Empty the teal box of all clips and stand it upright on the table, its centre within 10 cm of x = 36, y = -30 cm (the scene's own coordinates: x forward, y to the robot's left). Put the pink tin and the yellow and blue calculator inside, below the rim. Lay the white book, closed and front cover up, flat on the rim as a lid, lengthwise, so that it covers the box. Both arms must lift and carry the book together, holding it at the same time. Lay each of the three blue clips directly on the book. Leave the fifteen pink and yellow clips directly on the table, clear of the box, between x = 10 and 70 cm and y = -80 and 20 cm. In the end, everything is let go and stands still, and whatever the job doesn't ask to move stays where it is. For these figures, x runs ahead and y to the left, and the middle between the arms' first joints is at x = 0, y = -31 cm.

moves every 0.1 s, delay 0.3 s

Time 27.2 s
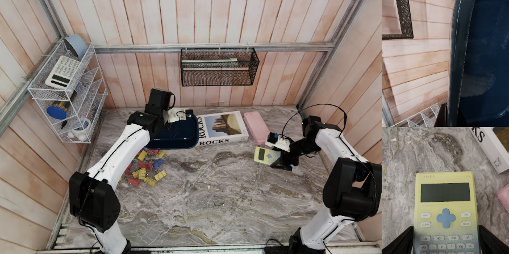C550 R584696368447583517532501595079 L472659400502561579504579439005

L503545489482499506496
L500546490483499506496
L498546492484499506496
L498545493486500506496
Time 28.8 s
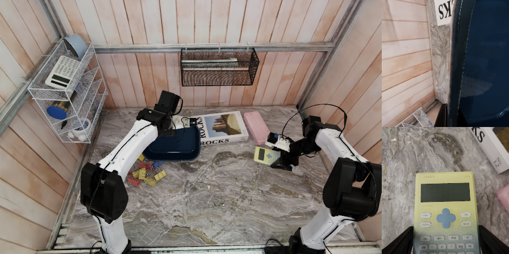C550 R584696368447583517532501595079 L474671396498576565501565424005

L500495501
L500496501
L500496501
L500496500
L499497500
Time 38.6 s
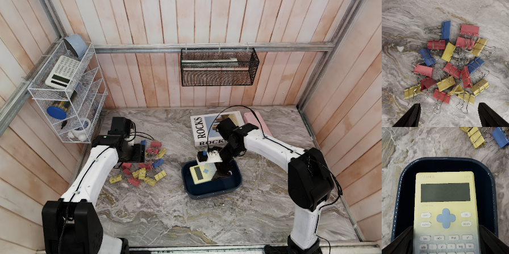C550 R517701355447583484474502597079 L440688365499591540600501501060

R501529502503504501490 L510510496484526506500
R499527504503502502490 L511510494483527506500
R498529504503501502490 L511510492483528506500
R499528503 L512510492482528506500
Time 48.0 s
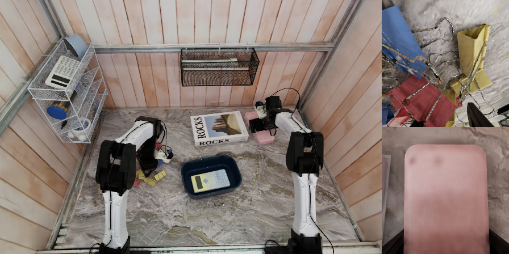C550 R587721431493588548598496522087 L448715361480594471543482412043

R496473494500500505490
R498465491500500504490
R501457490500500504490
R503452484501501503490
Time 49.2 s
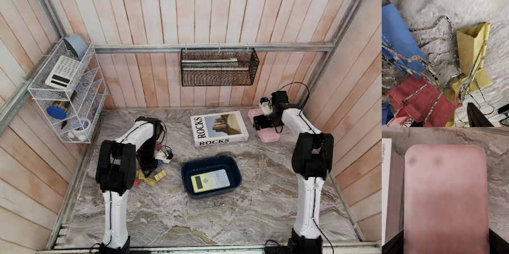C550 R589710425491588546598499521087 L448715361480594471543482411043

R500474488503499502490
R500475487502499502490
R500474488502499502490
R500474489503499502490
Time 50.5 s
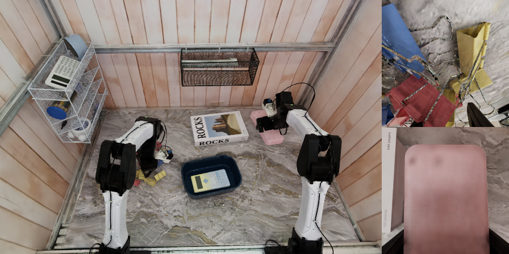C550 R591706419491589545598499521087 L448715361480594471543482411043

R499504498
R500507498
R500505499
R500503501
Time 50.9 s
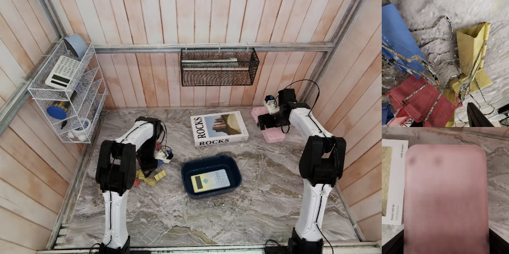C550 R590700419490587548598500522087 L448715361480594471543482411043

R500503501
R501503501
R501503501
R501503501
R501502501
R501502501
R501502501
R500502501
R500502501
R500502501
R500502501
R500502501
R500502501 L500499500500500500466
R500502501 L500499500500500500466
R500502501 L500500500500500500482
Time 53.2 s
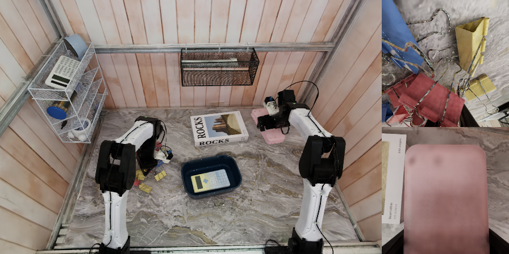C550 R590702418490588546598500522087 L447714361479593471543482411020

R478494478501486501490 L481472489
R471484475503482501490 L485469490
R466474476505479502490 L488468489
R463471476507477502490 L492469490497502501490
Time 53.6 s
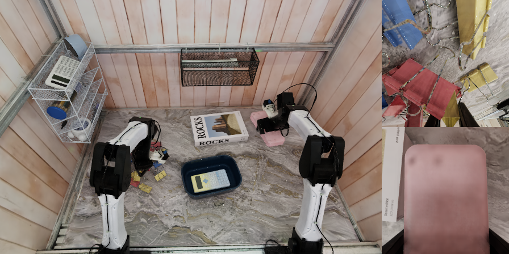C550 R590706415489590543597500526087 L442711359480594472544483412020

R462474474506477503490 L495469494
R463480470504477503490 L497474496
R463482470503477503490 L497481495
R463483469503476502490 L497486494
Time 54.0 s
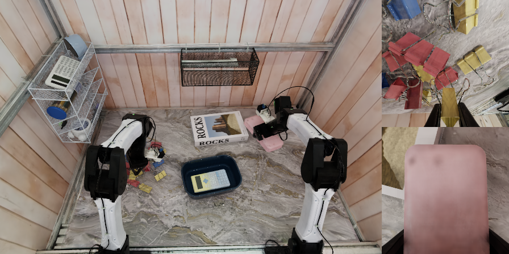C550 R582705408481590540591500543087 L440705357480594472544483412020

R463484467502476502490 L497488495
R464484464502476503490 L497488497
R464485463501477503490 L497488497
R465486462500477503490 L498489498
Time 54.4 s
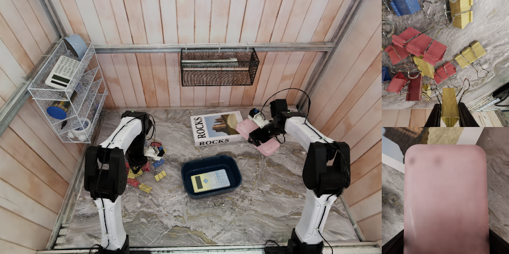C550 R573703401473589537580500560087 L439702357479593471544482412020

R464487462500477503490 L498492499
R463488462499477503490 L499497499
R463490461499478503490
R463490461499478503490
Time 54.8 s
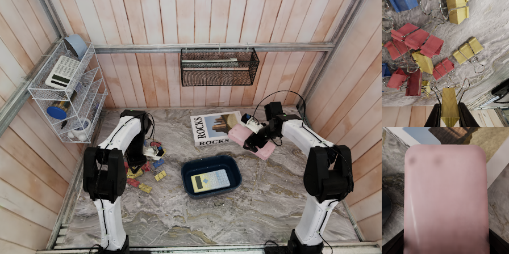C550 R565701393465588531565499576087 L439700356479593471543482411020

R464490461499479503490
R464490461498479503490
R464490462498479503490
R465491461498479503490
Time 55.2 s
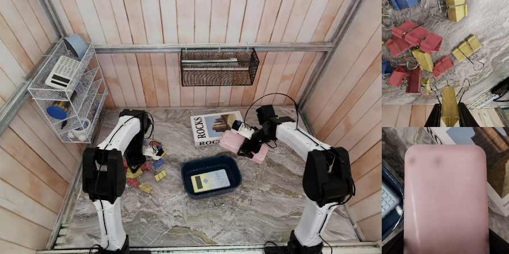C550 R555701385460588524549499587087 L439699356479593471543482411020

R466491460498479503490
R467491460497480503490
R467491460497480503490
R467491460497480503490
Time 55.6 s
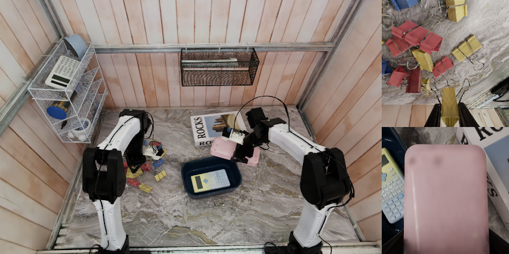C550 R544701378456588515530499595087 L439699356479593471543482411020

R467490460497480503490
R468490461497480503490
R471490464497482503490
R478490471497485503490
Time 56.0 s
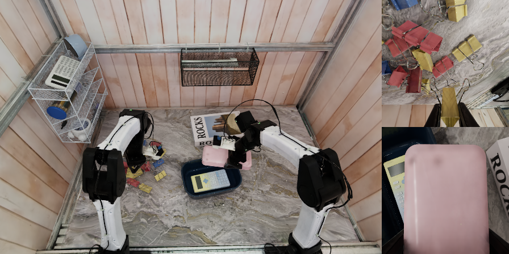C550 R534701370454589507512499599087 L439699356479593471543482411020

R481491475497488503490
R484492478496489503490
R485494478495490502490
R486495478495491502490
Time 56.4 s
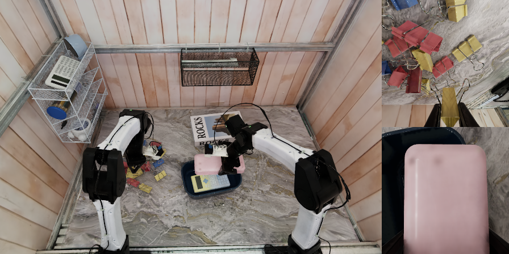C550 R526701363453589499495498600087 L439699356479593471543482411020

R490497481495493502490
R492498481494494502490
R491498481494494502490
R490498481494494501490
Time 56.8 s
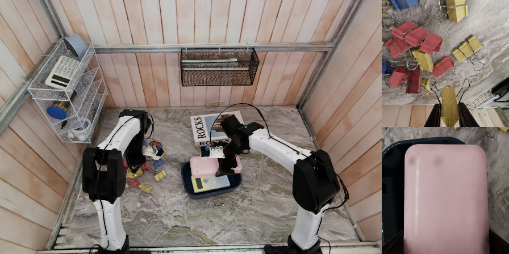C550 R523699361453588497487497599087 L439699356479593471543482411020

R488497480494493501490
R490497481494494501490
R493497483495495502490
R496497484494496502490
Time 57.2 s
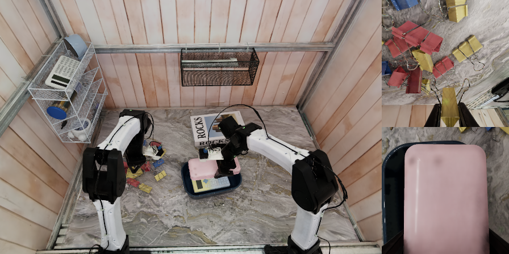C550 R521700359453588495484497599087 L439699356479593471543482411020

R497497485494497501490
R498497485494498501490
R498497486494498501490
R497497486495498501490
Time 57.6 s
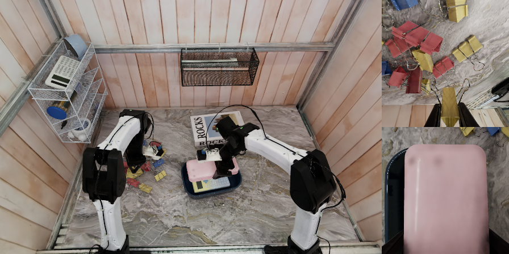C550 R519700358453588494481497598087 L439699356479593471543482411020

R497497488495498501490
R498498491497498501490
R499498496
hold
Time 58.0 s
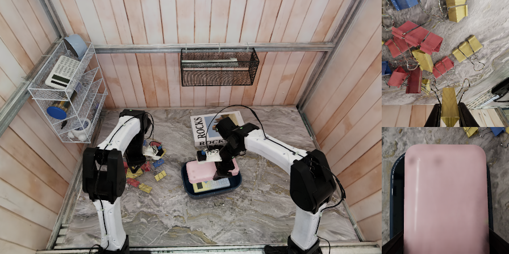C550 R519700356453588491480500598087 L439699356479593471543482411020

hold
hold
hold
R501506501 L495501494503498498490
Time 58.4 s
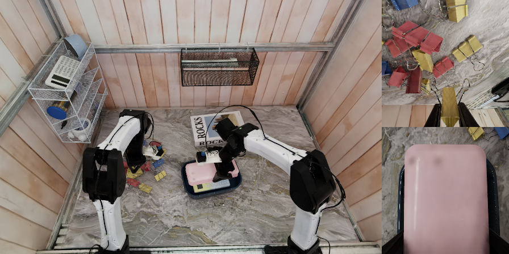C550 R519699354453587488478502598087 L439699356479593471543482411020

R502513502500501500490 L489501488506495496490
R502523502 L482500482510492493490
R504533501 L479494483516491491490
R504537501 L480493485519491490490
R502538502 L481496486519492490490
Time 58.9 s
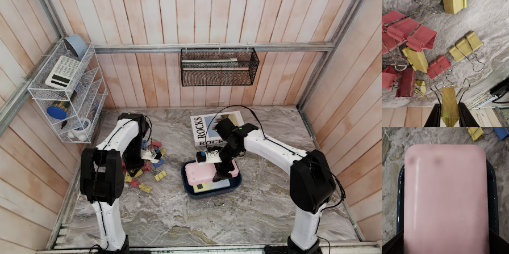C550 R519699354453587488478502598087 L437702353479593469544481412020

R501533504 L482499487519493489490
R501529504 L482501488519493489490
R501525504 L482500489519493489490
R501521503 L482499490520494490490
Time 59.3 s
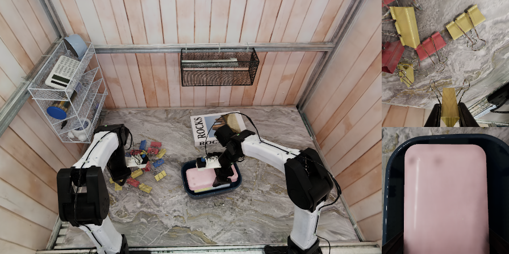C550 R519709353454588486478503597087 L427701342491597480556488418020

R502517503501502501514 L483504492518496492490
R503514502 L485509493515498493490
R503511501 L488517497512501495490
R504510501 L490523500510503497490
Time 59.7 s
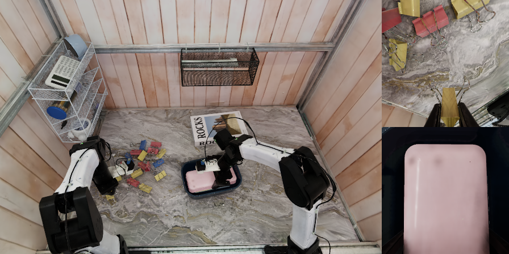C550 R519715354453587487478502597087 L420702333502600493565494425020

R504503502 L492522504509504499490
R504497503500502500500 L493519508509505500490
R503488503 L494512512509504501490
R503479504502502500500 L496510513507503501490
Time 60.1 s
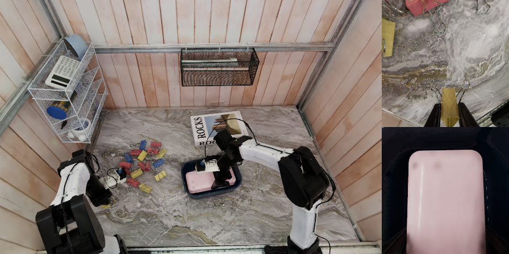C550 R518715354451587488478501597088 L416710327507600498568493427020

R503474503501502500500 L498505512506503500516
R504471501 L499503511505502500516
R505467500500502499500 L500503509504502499512
R506464499 L500501507504502499500
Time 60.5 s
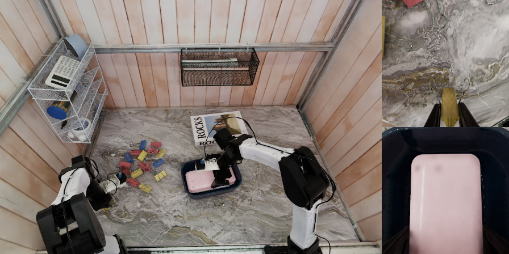C550 R518713355451587488478501597088 L414714327506600501567496426022

R512468504499504499500 L501495507503502499500
R517473507499506500500 L501489507503501499500
R525481515499510501500 L501477507503501499500
R530485520499512501500 L502466507503501499500
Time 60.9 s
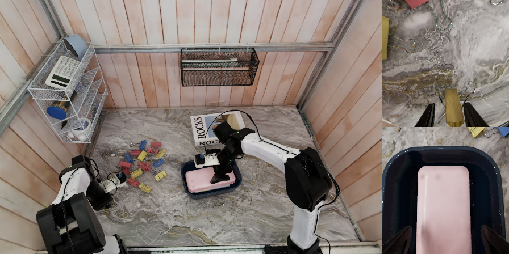C550 R517705356451586489478500597088 L414715328506600502566498425035

R530486524500513502500 L508463512505500498540
R528484526501514503500 L515465513505500497540
R527485525502514504500 L523471516505499496535
R527485526502514504500 L529475520506498494515
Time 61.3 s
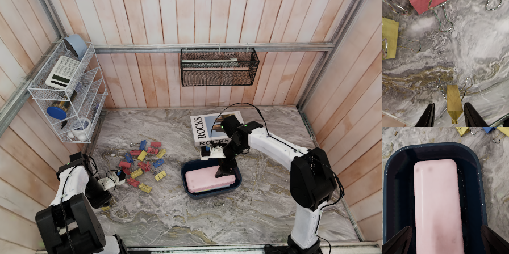C550 R523700361449586492486501599088 L414710329506600503566498425044

R526487527503514505500 L531477523507496494508
R526490529503514505500 L531479525508495494500
R525494530504514505500 L532482527508494494500
R525497531504514505500 L532485528509494494500
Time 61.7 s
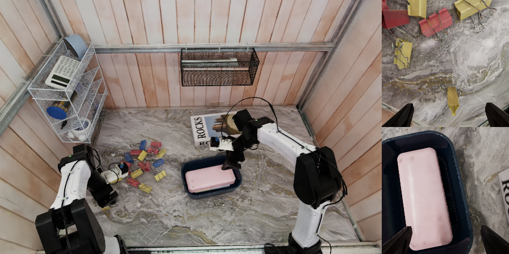C550 R531698369446584498498501600088 L419703333509599506565499424088

R525501532503514505500 L531488531509494494500
R526505532502514505500 L531489534510494494500
R526509532501514505500 L531490536510494494500
R526512533501515504500 L531491537511494493500
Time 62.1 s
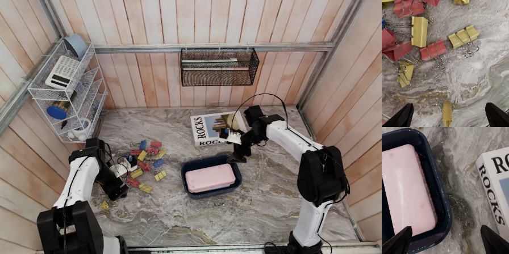C550 R539696377443582507511499599088 L429701339514599509566498425088

R526513533501515504500 L531492538511494493500
R526511533502515504500 L532491538511494493500
R527511534502515505500 L533490539511494493500
R527511534501515505500 L533489540511494493500
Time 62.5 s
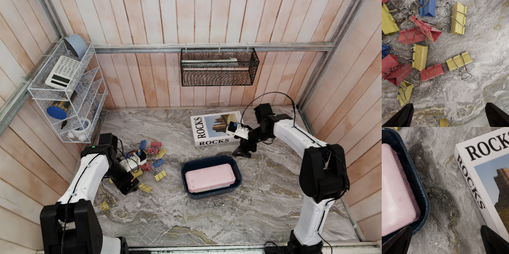C550 R547698385441579516524499597088 L438701345518597514568498427088

R527510535501514505500 L533489540511494493500
R527509535502514505500 L533489541511495493500
R528509534502515505500 L534489540511495492500
R528509534502515504500 L534488540512495492500
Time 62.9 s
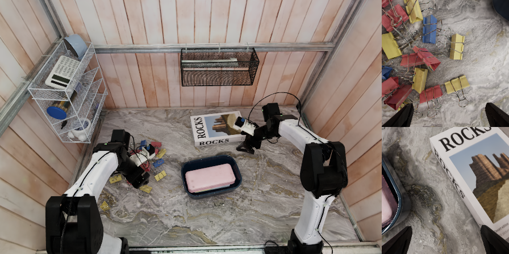C550 R554701394440576524537500593088 L448701352521596520570499429088

R528510534502515504500 L535487540512495492500
R527511534502514504500 L535487541512495492500
R521518529502512504500 L536486542512495492500
R516524524502510503500 L536486542512495492500
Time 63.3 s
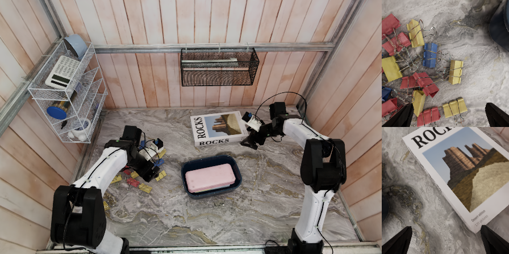C550 R562703403440574532548501588088 L457702360525594525572499431088

R508531518502507502500 L536486541512496492500
R504537514501505501500 L536486541513496492500
R502539510500504500500 L535486541513496492500
R501539507500503500500 L536485541513495492500
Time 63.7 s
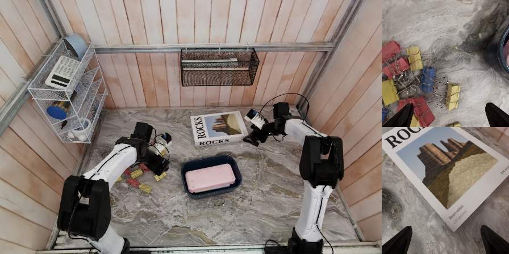C550 R567707410441571539556502583088 L466702368529591530574499432088

R503528505500503500500 L536484542513495492500
R504518504 L536483543513495493500
R504511503 L536485542513495493500
R504510502 L536487542513495493500
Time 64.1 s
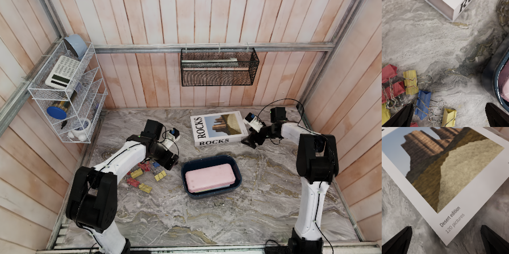C550 R567716413441571540558502582088 L476703375533588535575499434088

R504510500 L535490540513495492500
R503510499 L535491541513495492500
R503509499 L536491541513495492500
R502506500 L537490542514495492500
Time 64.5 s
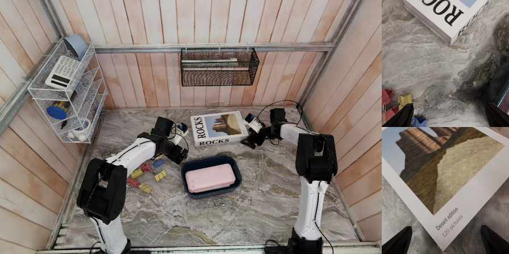C550 R567718414442570541558501581088 L485704383536584541577499436088

R502503500 L537490541514496492500
L536490540514496491500
L530496537513496492500
L526501533512496493500
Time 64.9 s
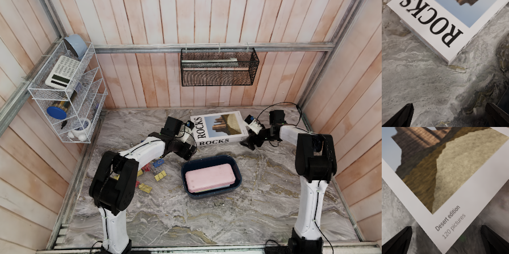C550 R567720413442570541559502581088 L494707390538580546578499438088

L519497526510497494500
L515498523510498495500
L513496521510498495500
L513498521509498496500
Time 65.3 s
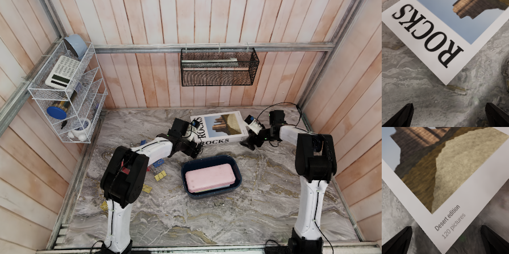C550 R567720413442570541559502580088 L500713396539577550579499439088

L511501518508498496500
L510499515507499497500
L510496514507499497500
L510495513507499497500
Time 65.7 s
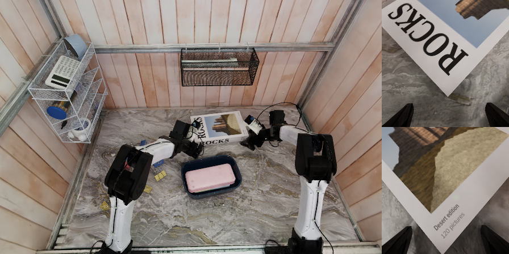C550 R567720413442571541560502580088 L501716399540576552580499440088

L509498513507499497500
L509500512506499497500
L509502512506499497500
L509501511506499497500
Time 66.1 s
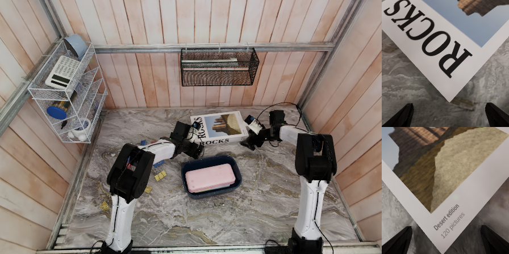C550 R567720413442571541560502580088 L502718400540575553580499440088

L508498510505499498500
L508495509505499498500
L508494509505499498500
L508494509505499498500
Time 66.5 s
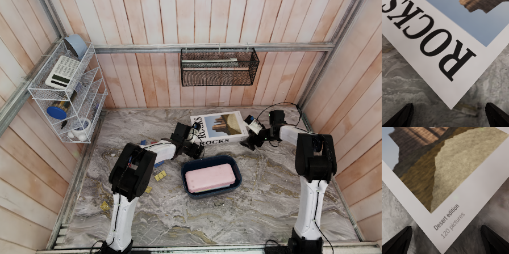C550 R567720413442571541560502580088 L502720401540574553580499440088

L508494509505499497500
L507494508505499498500
L505493507504500498500
L503494505503500499500
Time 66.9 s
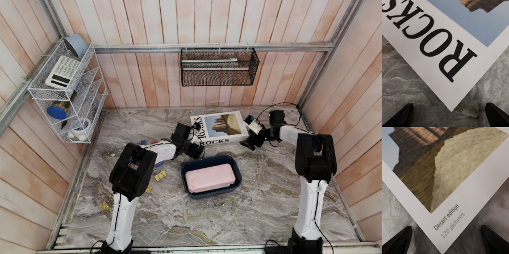C550 R567720413442571541560502580088 L503721401540574554580500440088

L501496504
L501497502
L500498502
hold
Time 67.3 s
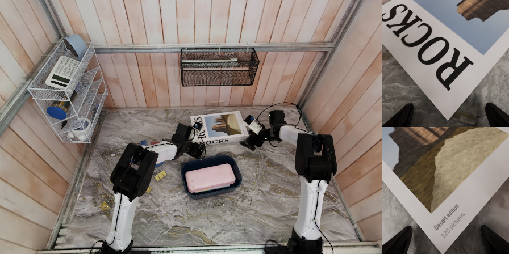C550 R567720413442571541560502580088 L504720402542572556580500440088

hold
hold
hold
hold
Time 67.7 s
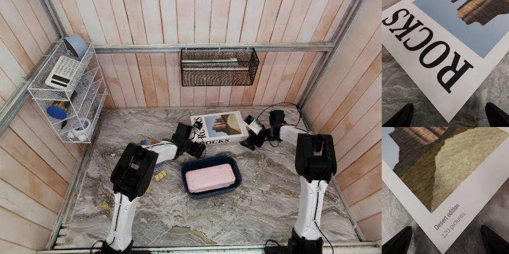C550 R567720413442571541560502580088 L505719403542571557580500440088

R497499502 L502501502
R494499503 L505501504
R491498506501501499500 L509502507499502500500
R488498508 L511504506498503500500
R484498510 L513505505498503500500
R484497512 L513507503497503500500
